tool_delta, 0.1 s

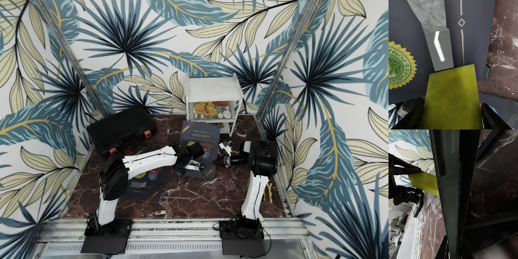R 137 835 436, -96 29 2, 25 81 53, 14. L -52 787 406, -10 91 40, -23 36 -90, 69. Camera 895, 2 78 63, 100 -3 0

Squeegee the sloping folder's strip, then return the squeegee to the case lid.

R493510500497496498486 L504495493502502500486
